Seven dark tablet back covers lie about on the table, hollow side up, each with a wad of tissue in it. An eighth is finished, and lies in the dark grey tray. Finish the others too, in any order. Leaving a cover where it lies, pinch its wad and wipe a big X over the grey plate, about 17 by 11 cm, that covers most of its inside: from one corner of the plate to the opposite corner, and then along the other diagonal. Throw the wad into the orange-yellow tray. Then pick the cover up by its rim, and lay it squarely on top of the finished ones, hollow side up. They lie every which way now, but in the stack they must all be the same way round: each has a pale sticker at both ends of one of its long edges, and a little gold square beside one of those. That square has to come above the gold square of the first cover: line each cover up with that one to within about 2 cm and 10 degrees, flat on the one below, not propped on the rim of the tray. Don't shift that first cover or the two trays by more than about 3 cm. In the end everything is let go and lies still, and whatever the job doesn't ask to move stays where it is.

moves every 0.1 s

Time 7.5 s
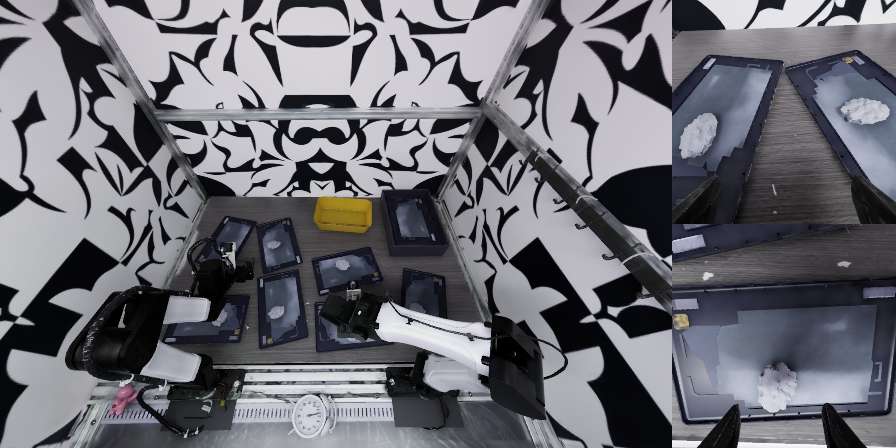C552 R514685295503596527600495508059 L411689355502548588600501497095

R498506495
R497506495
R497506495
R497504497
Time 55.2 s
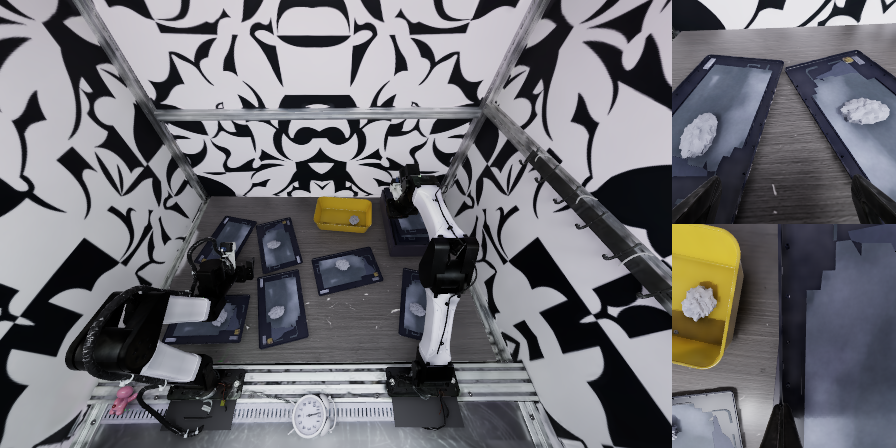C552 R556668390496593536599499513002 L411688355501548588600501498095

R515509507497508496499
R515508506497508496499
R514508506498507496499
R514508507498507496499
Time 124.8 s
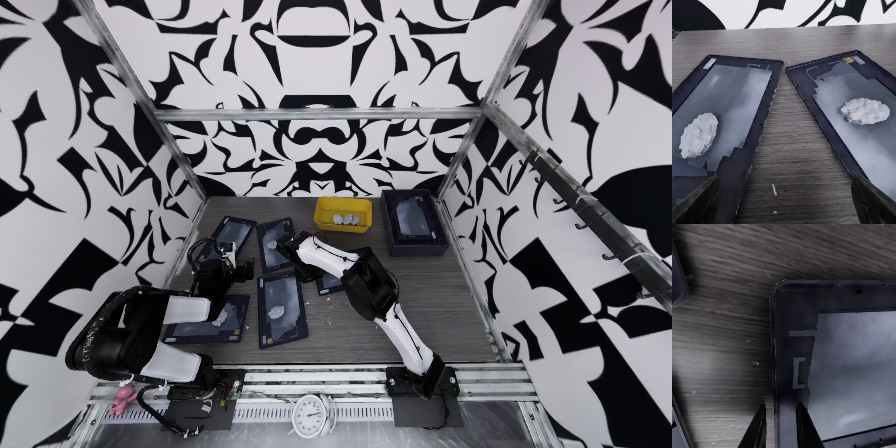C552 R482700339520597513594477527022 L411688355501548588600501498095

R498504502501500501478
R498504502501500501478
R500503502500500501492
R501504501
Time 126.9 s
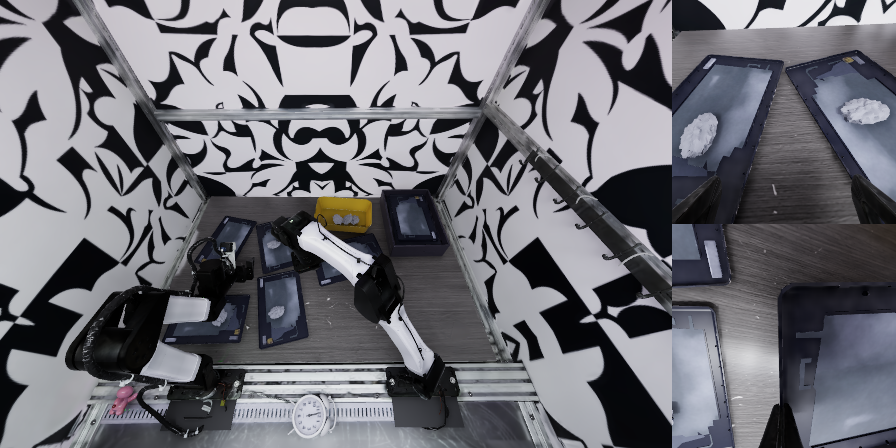C552 R483676338517598514593479530003 L411688355501548588600501498095

R499502503
R499502503
R499502502
R499502502
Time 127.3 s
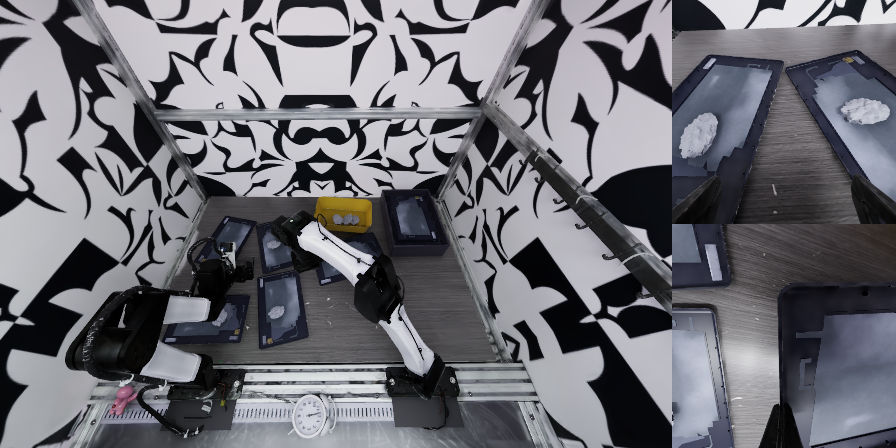C552 R483676339518597515593479530003 L411688355501548588600501498095

R499503501
R499503501
R499503501
R499503501
R499503501
R499503500
R499503500
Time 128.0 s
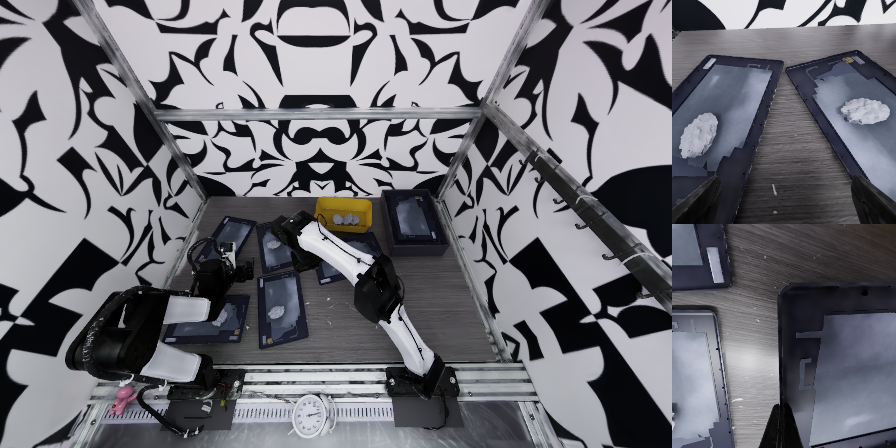C552 R483676339517597515593479530003 L411688355501548588600501498095

R500503500
R513484497499495499498
R525464493499489499498
R538463490499483499498
R549464488500480499498
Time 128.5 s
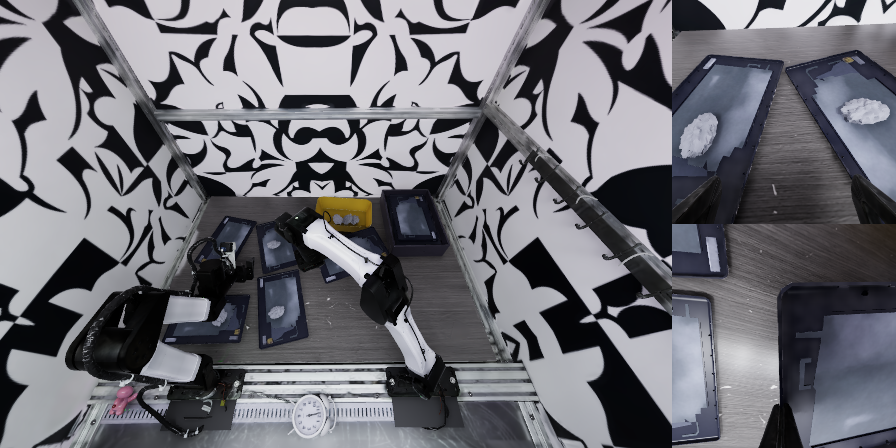C552 R489670338517597515590479539003 L411688355501548588600501498095

R545474489500481500498
R539486495501480501498
R535497498501478502498
R531502499501480501498
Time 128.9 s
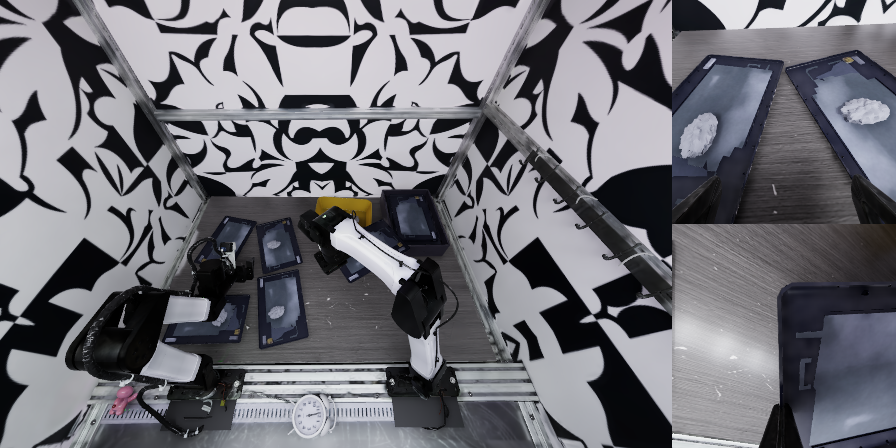C552 R504666334516597516581478554003 L411688355501548588600501498095

R532499501501479502498
R532496504502478504498
R530497503502479504498
R532497503501478504498
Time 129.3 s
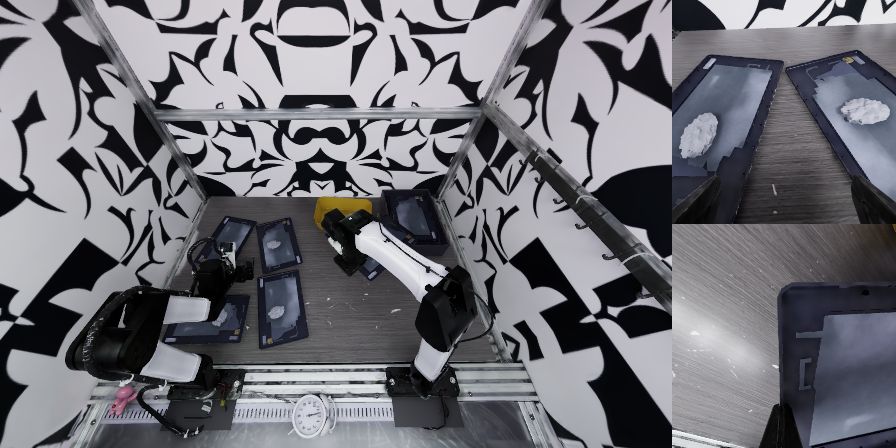C552 R517666335513597519571478567003 L411688355501548588600501498095

R532498504501477504498
R529500504501478504498
R531500507501477504498
R531500509501476504498
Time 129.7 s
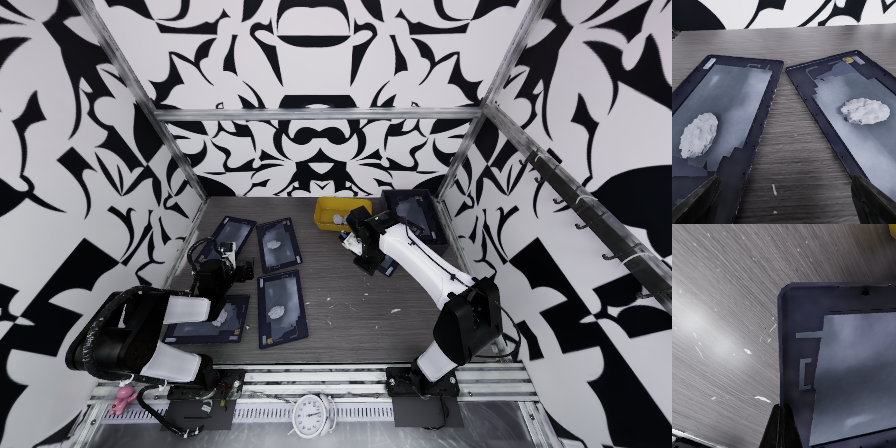C552 R530666336509598520558479578003 L411688355501548588600501498095

R530500511501477504498
R531500513501477504498
R530500515501476504498
R531500516501476504498
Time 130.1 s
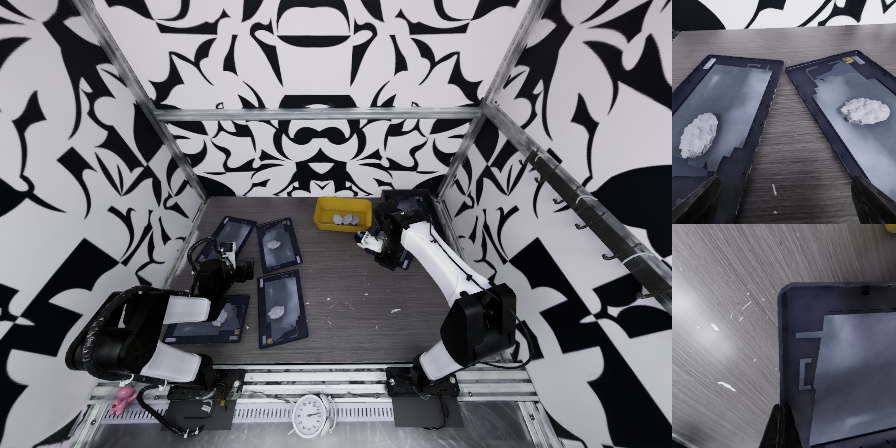C552 R544666341506598519544480587003 L411688355501548588600501498095

R519500512502480504498
R518500514502481505498
R519501518502481505498
R524501523502480505498
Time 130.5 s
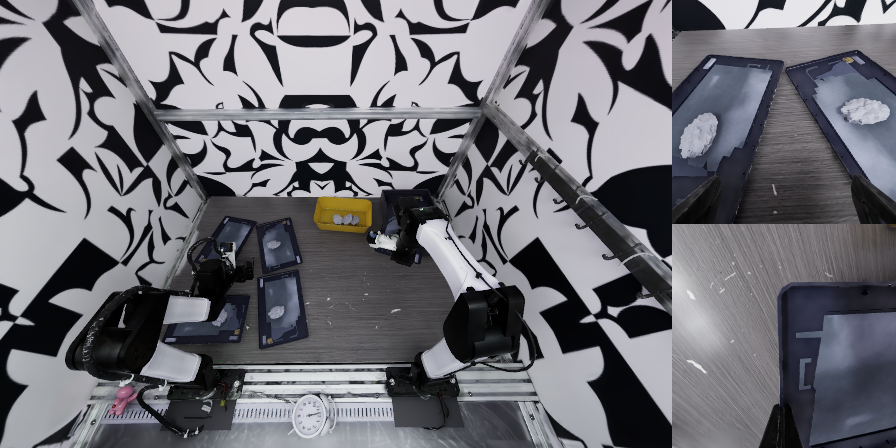C552 R554666344502598519531481593003 L411688355501548588600501498095

R518501522502484505498
R516501527502484505498
R516501529502483505498
R522500533502483505498
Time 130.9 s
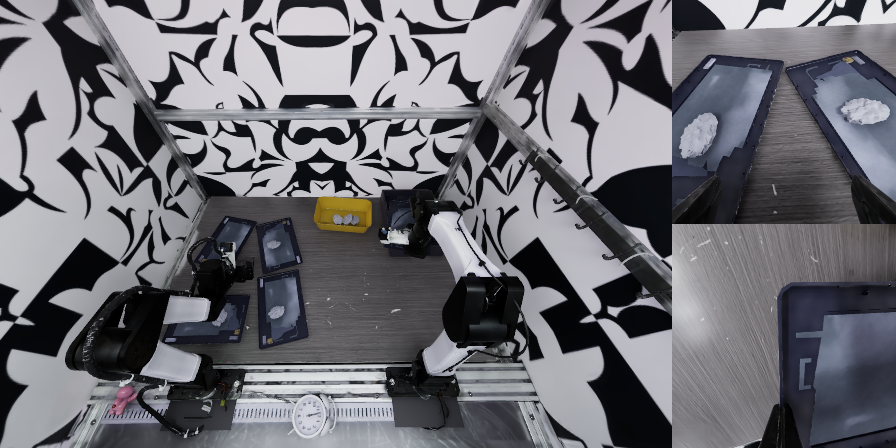C552 R562667350500598519521481596003 L411688355501548588600501498095

R517501524502487505498
R516502524501487505498
R515502526500486505498
R518502532501486506498
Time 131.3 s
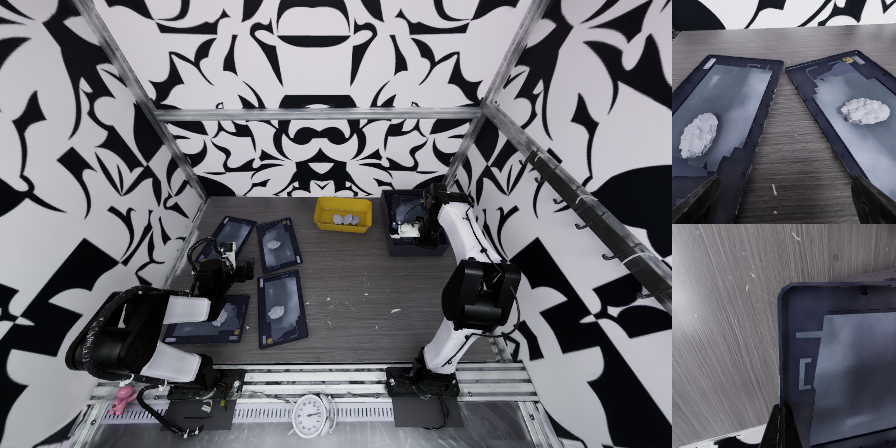C552 R572667359498598519510481598003 L411688355501548588600501498095

R514503525501489506498
R511504519500490506498
R505502516499491506498
R503502518500491506498
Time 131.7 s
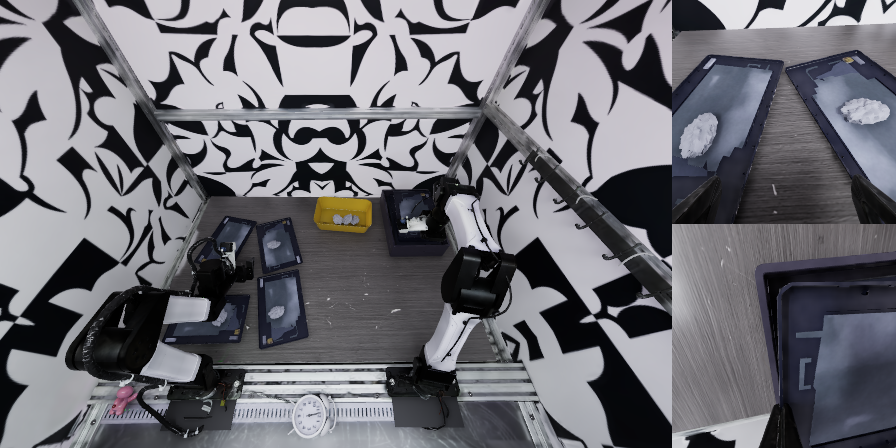C552 R579667366497598519503481598003 L411688355501548588600501498095

R503503516500493506498
R501504511500494506498
R499504510500495506498
R498503509500496506498
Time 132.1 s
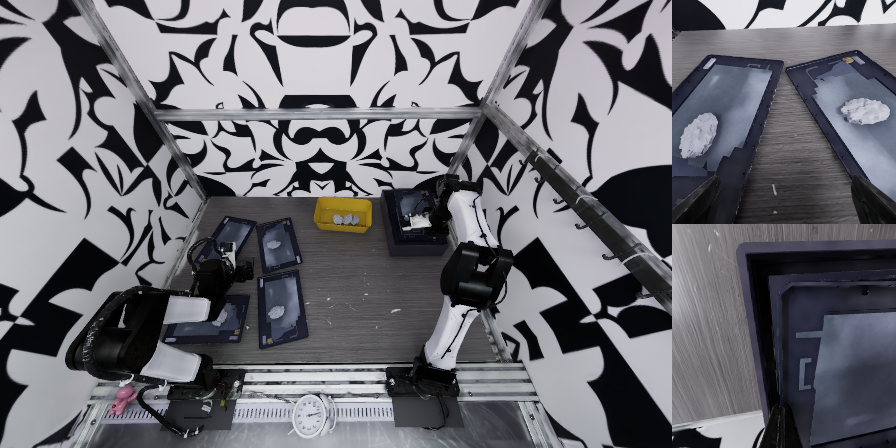C552 R582667369496598519499481598003 L411688355501548588600501498095

R498503510500496506498
R499504510500497507498
R499504510500497507498
R497504507500497507498
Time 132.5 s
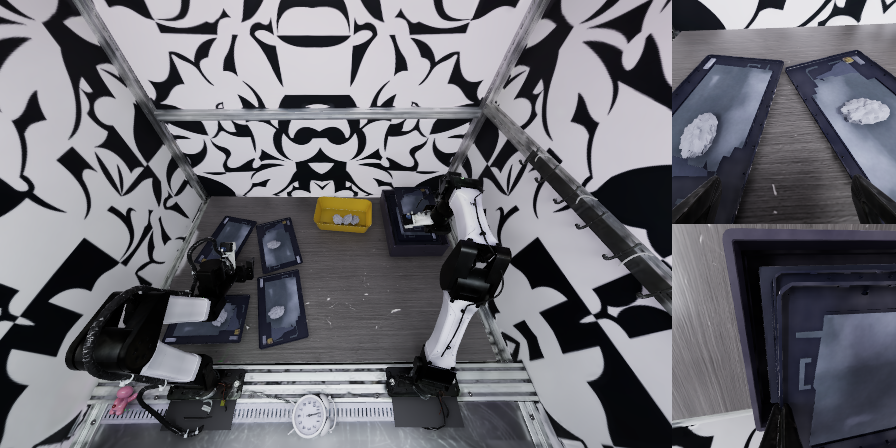C552 R584667372496598519497481598003 L411688355501548588600501498095

R495504505500497506498
R492504503500498506498
R492503503500498506498
R492503504501499506498
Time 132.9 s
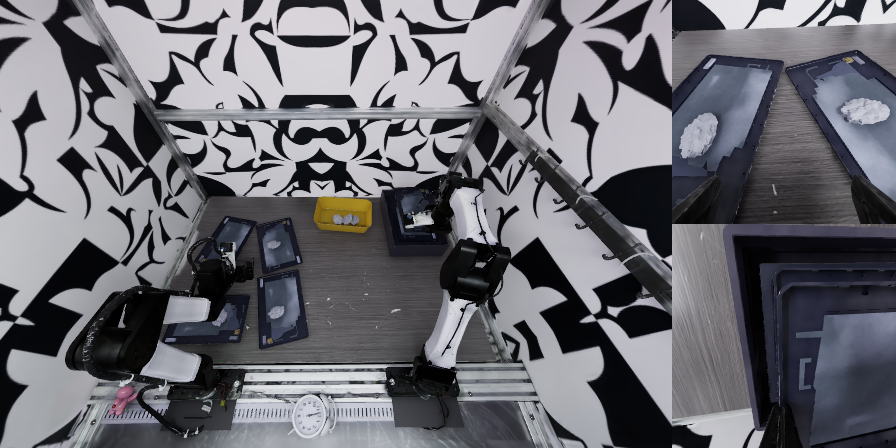C552 R584667372495598518496482598003 L411688355501548588600501498095

R492503504501499506498
R493503504501499506498
R495503503500499504498
R498502503
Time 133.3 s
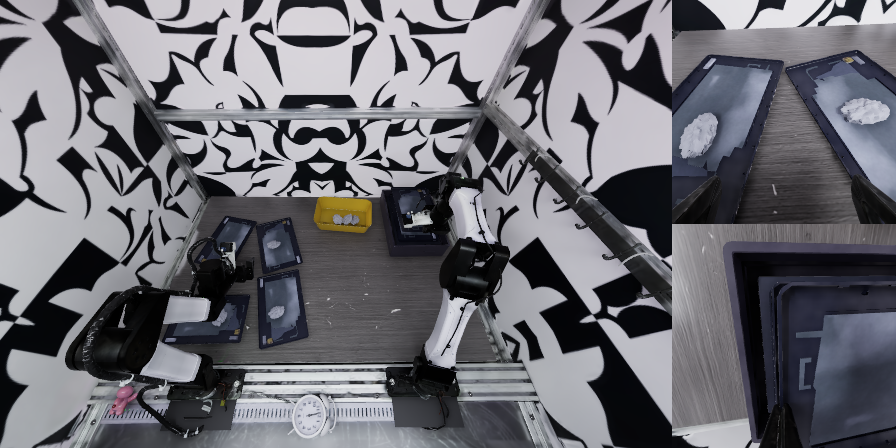C552 R582668373491598518496482598003 L411688355501548588600501498095

hold
hold
R501499499
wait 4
R500508500
R500515501
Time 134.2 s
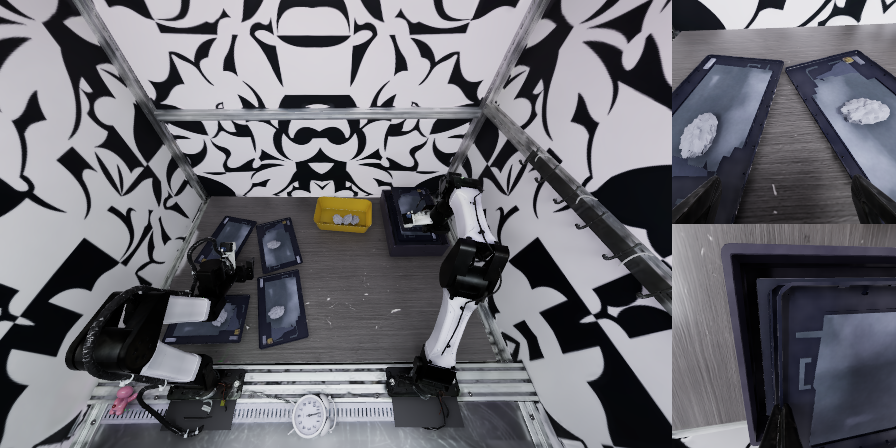C552 R582669373489598518496482598003 L411688355501548588600501498095

R500520502500501500498
R500520502
R500516504
R500514504
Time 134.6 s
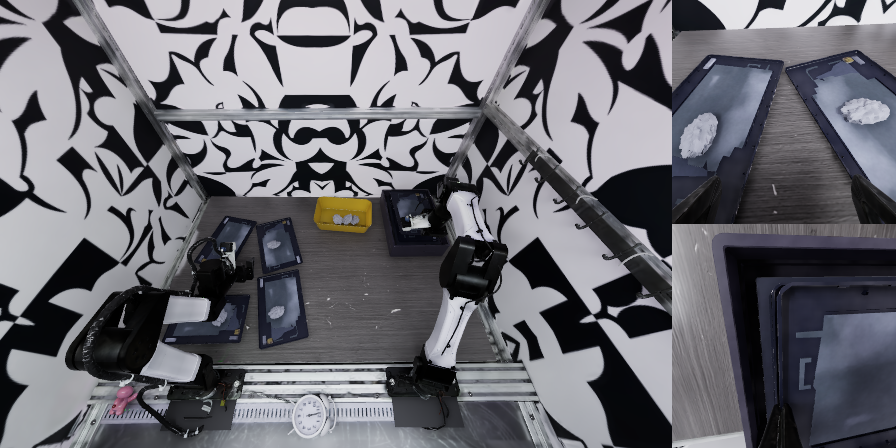C552 R582674373489598517496483598003 L411688355501548588600501498095

R500514503502502499498
R500514502
R500513502
R500509502
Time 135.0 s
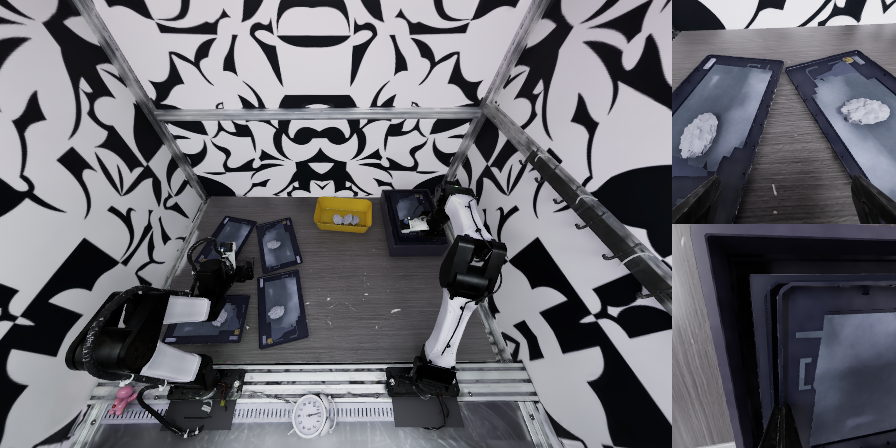C552 R582678374489598518496482598003 L411688355501548588600501498095

R499507501
R499505499
R499504498
R499503498
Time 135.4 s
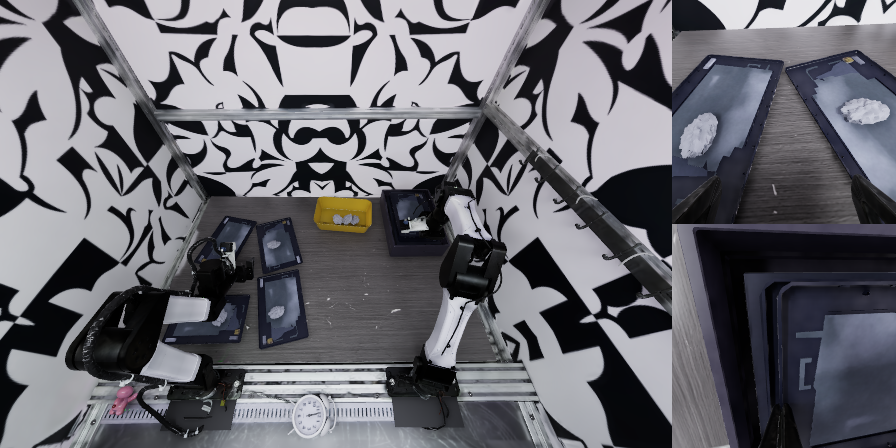C552 R582679374490598519497481598003 L411688355501548588600501498095

R499503498
R499503498
R499502497
R499501497
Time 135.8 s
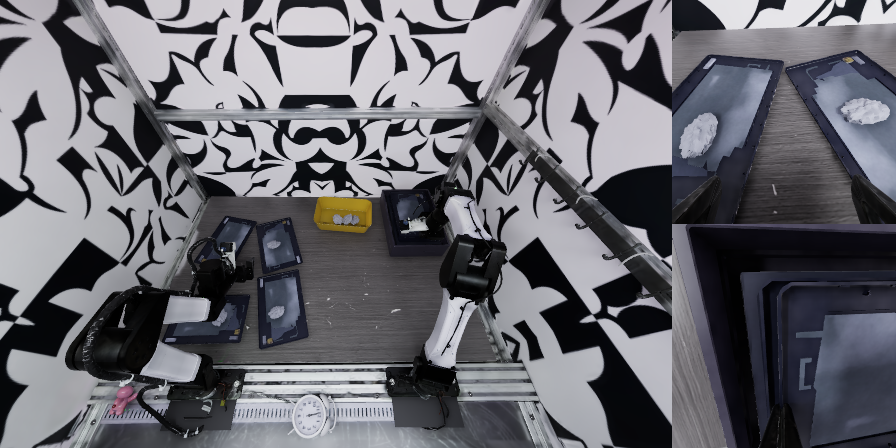C552 R582679375490598519497480598003 L411688355501548588600501498095

R499501497
R499500497
R499500497
R500500496
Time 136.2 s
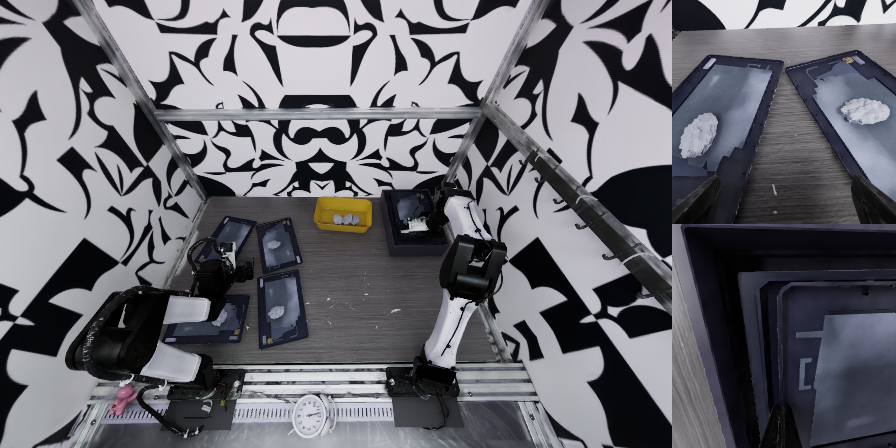C552 R583679375490597520498480598003 L411688355501548588600501498095

R500500497
R501500497
R500500498
R500500498
R500500498
R500500498
R500500498
R500500498
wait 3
R499499495
R499498493499498500498
R499497492
R499499495
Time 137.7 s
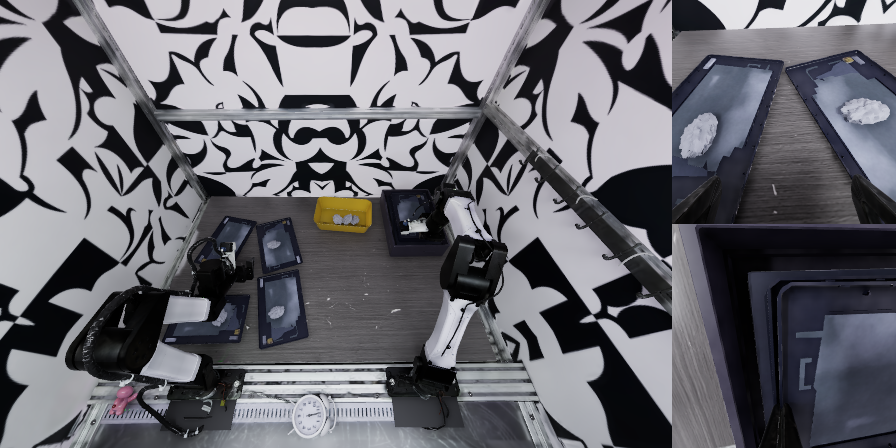C552 R582679373491598519498481598003 L411688355501548588600501498095

R498500497
R498500499
hold
hold
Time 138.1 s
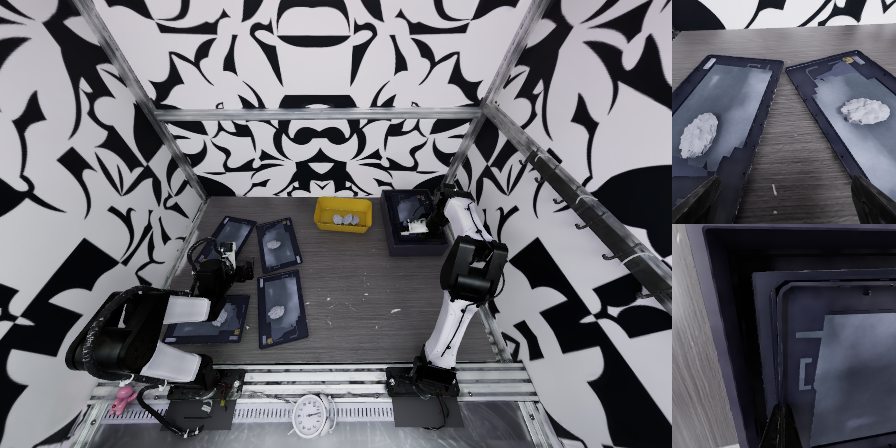C552 R582679373491598519498481598003 L411688355501548588600501498095

hold
R499500500500497501514
R499500500500497501514
R498500500501498501511
R499499504
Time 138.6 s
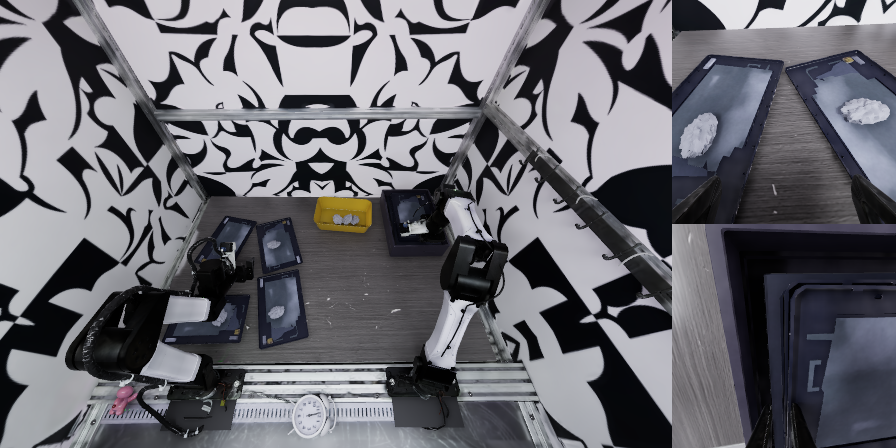C552 R582679371491598517496483598015 L411688355501548588600501498095

R500499505
R500499505
R500484503
R502469501
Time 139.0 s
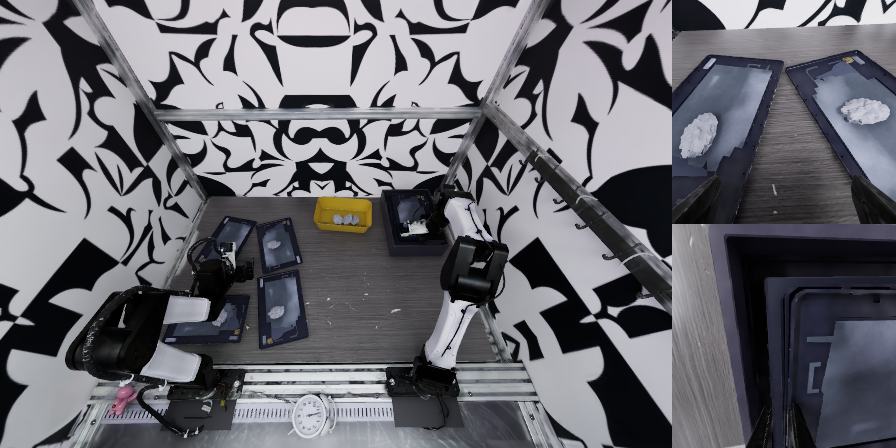C552 R582679371490598517496482598015 L411688355501548588600501498095

R504458499
R492458494501505502500
R479467484498510504500
R480479483497509504500
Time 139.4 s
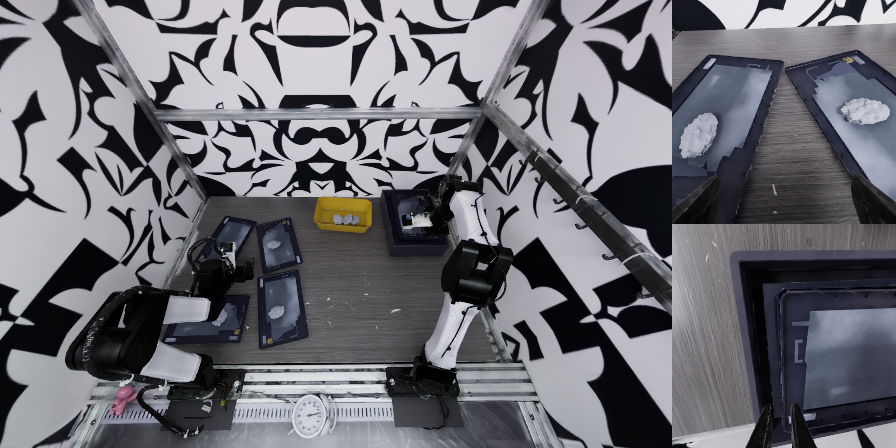C552 R580668370489597519500481598015 L411688355501548588600501498095

R472490485498512504500 L508497507495499500491
R465501485498514506500 L515494514490498500491
R463508486498516506500 L518492518488497500495
R461507491500517506500 L518492517485495499491
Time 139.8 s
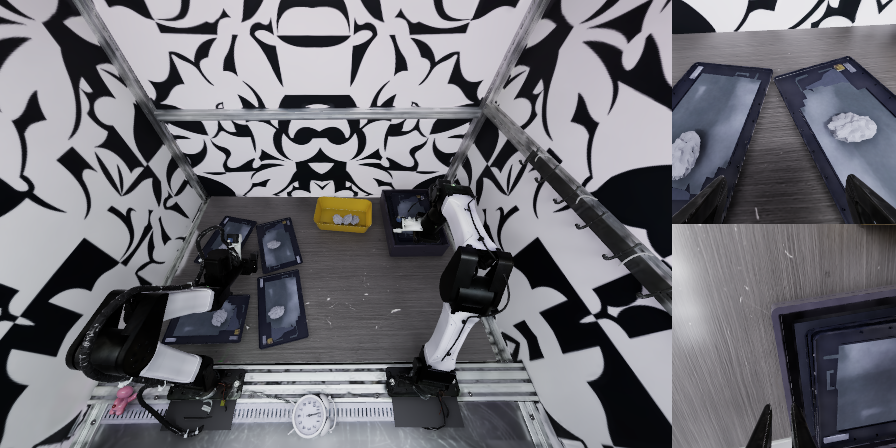C552 R570669362485598514511487599015 L417685361502552585600501497085

R461504496503519506500 L516500512481493499491
R464503497504519506500 L514505508480493500495
R462503498504520506506 L514511508479493500491
R461504498505521507506 L514519506476493500492
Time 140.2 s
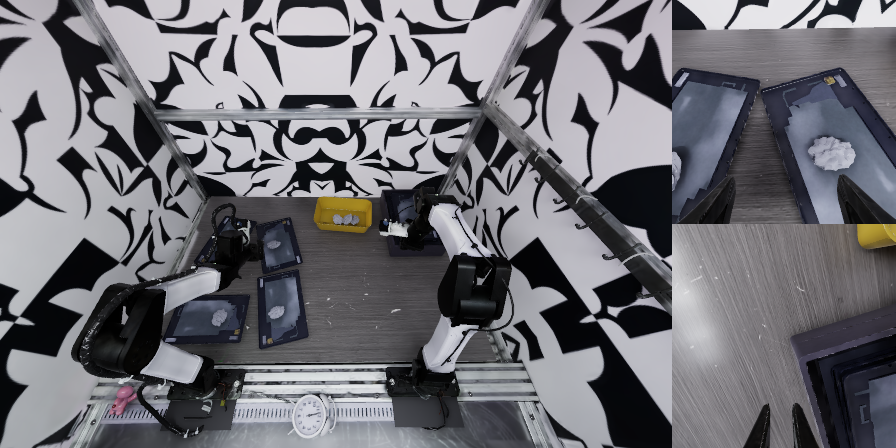C552 R558672357483597516526489596019 L423681369500562578600500500072

R463504499505519507500 L513521504476493500495
R462505499505520507500 L515518505477493500500
R463504501506520507500 L514517504478493500500
R465504502506519507500 L513516504479494500500
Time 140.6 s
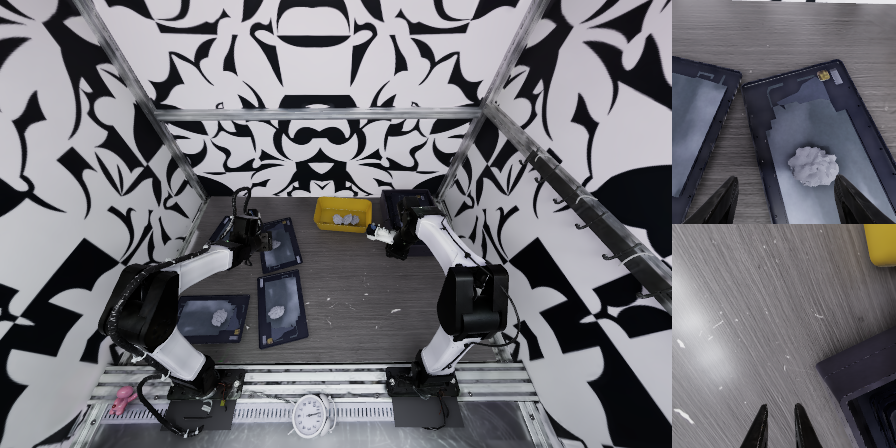C552 R546676352481596519541490591020 L430682375498574567600499504070

R475501505506515506500 L507516497483495501500
R479499508506514505500 L505515494484495501500
R481499509506513504500 L504514494486496501500
R480500506506511504500 L506512498487496501500
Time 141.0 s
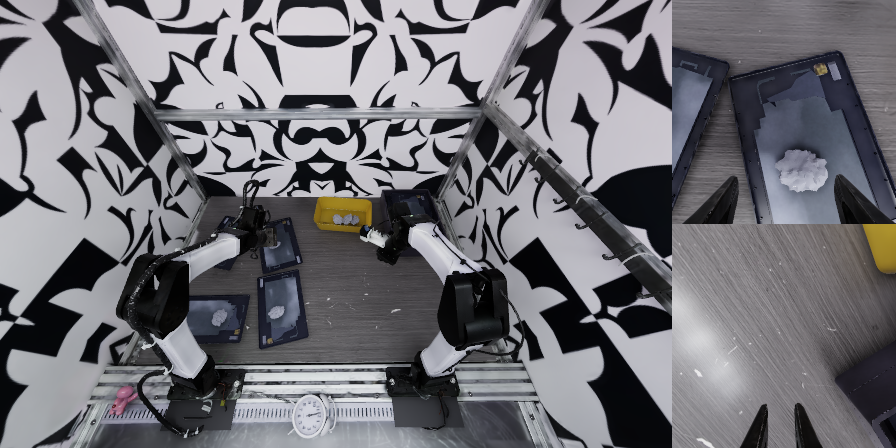C552 R539678350479595522551491585020 L432684377497581558600498508070

R482499506506510503500 L505511498489496501500
R487498508506509503500 L504511496489497501500
R489496510506508502500 L503510495490497502500
R490497510506507501500 L503510495491498502500
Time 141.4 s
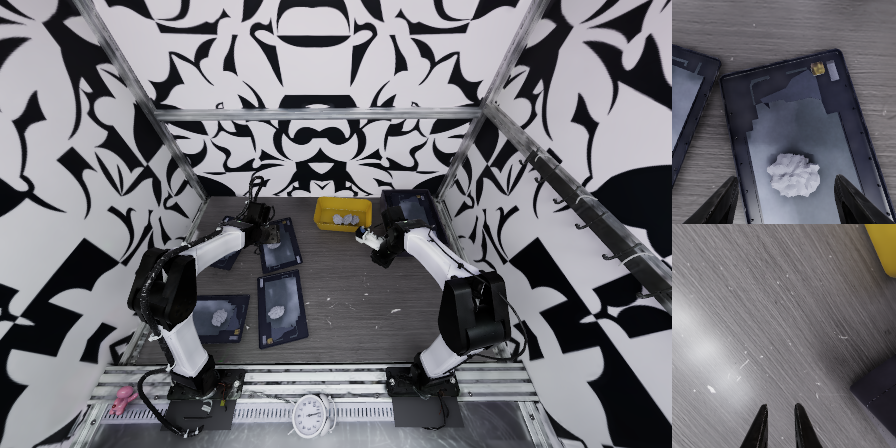C552 R535679349478594524557492582020 L434684379496585553600498509070

R490497508506507501500 L503509495492498501500
R490498507505506501500 L503509496492498501500
R493497508505506501500 L502509496492498501500
R495495511506505500500 L501508495493498501500
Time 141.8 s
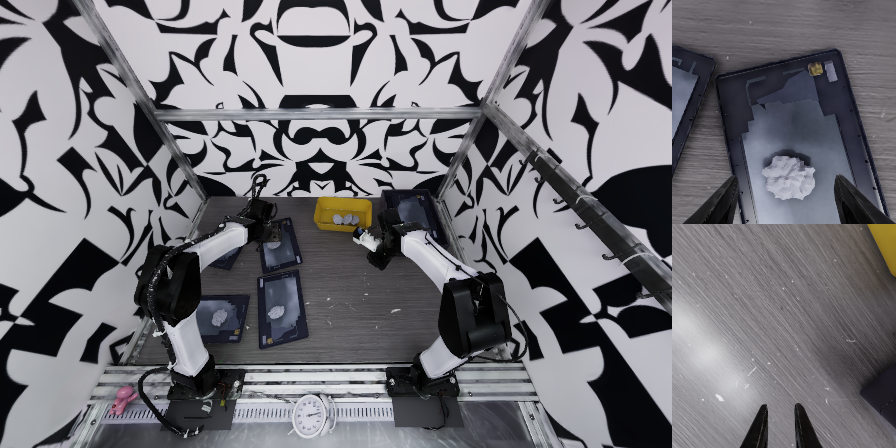C552 R533679348477594525559493580020 L435684380496586551599498511070

R497495511506504500500 L500508493494499501500
R498495510505503500500 L500509492494499501500
R498495510505502500500 L500508493495499501500
R498495510505502499500 L500507494496499501500
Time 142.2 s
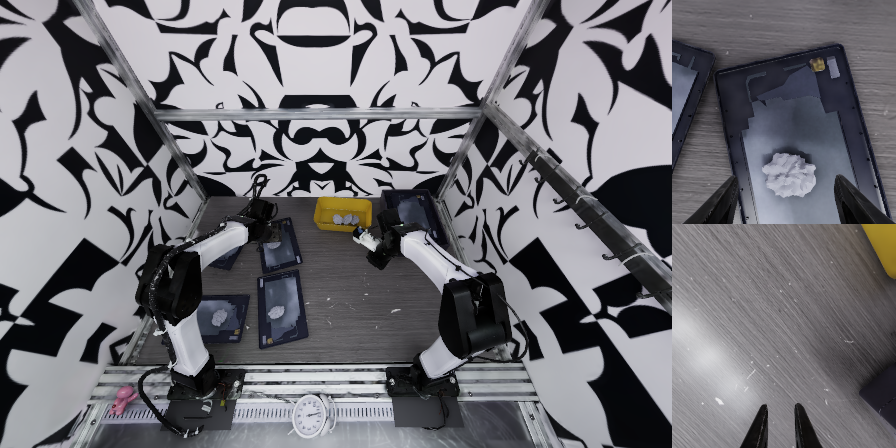C552 R533679349478594527561492579020 L435685379495587549599499511070

R499495509505502499500 L500506495496499501500
R499496507504501499500 L500504497
R500497504 L500502499
R500499502
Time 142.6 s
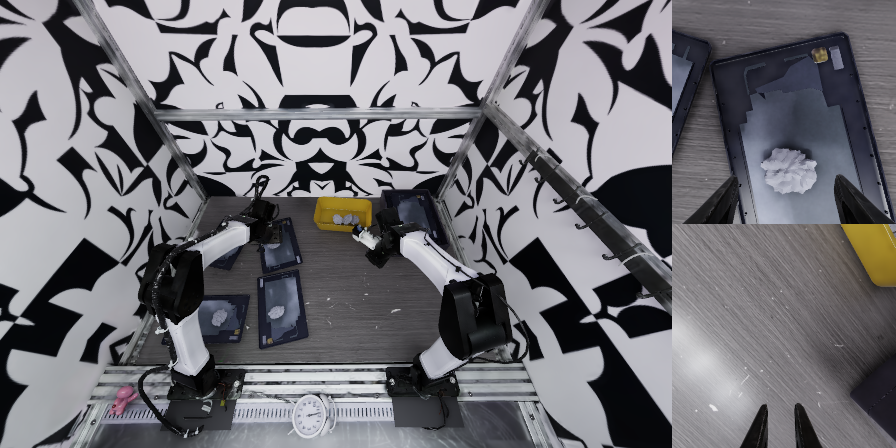C552 R532678350479593530562489578020 L436687378495589546599500512070

hold
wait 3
L500508501501503500500
L501515501501506500500
L501521501501508500500
